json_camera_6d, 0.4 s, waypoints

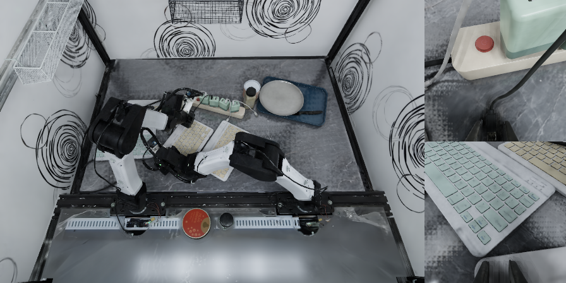R -216 55 911, -63 -20 75, 63 -70 35, 21. L -98 -120 1004, 35 -19 92, 86 46 -23, 20. Camera 854, -1 -45 -89
{"right": {"position": [-0.216, 0.055, 0.911], "rotation": [-0.452, -0.689, -0.567, 0.628, -0.697, 0.347], "gripper": 0.021}, "left": {"position": [-0.098, -0.120, 1.004], "rotation": [0.375, -0.869, -0.324, 0.858, 0.457, -0.233], "gripper": 0.020}}

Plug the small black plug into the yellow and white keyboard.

{"right": {"position": [-0.209, 0.063, 0.923], "rotation": [-0.486, -0.693, -0.532, 0.632, -0.699, 0.333], "gripper": 0.022}, "left": {"position": [-0.096, -0.129, 0.996], "rotation": [0.362, -0.861, -0.356, 0.858, 0.458, -0.235], "gripper": 0.019}}
